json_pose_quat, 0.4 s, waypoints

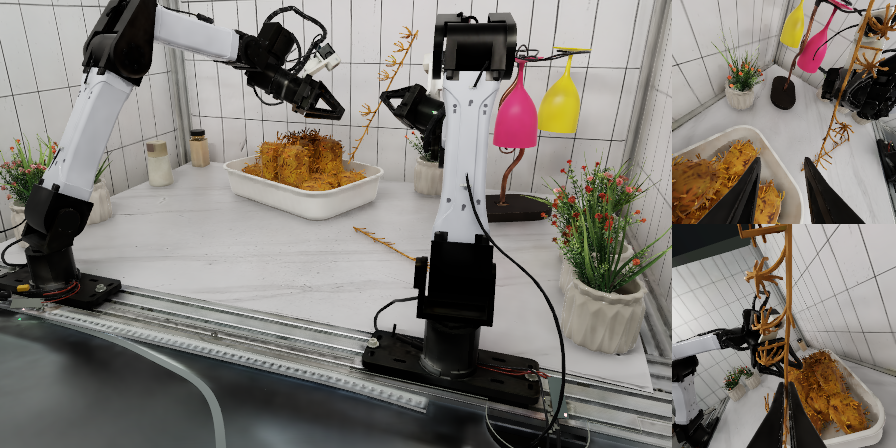R 462 -104 251, 40 89 20, 83 -27 -49, 3. L 487 10 214, 25 -86 -46, -85 -42 32, 41. Camera -503 -342 385, 87 31 -37, 34 -94 -1
{"right": {"position": [0.462, -0.104, 0.251], "rotation": [0.574, -0.602, -0.195, -0.520], "gripper": 0.003}, "left": {"position": [0.487, 0.010, 0.214], "rotation": [0.385, 0.764, -0.380, 0.352], "gripper": 0.041}}

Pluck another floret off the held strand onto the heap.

{"right": {"gripper": 0.000}, "left": {"position": [0.434, -0.038, 0.244], "rotation": [0.406, 0.733, -0.425, 0.344], "gripper": 0.042}}
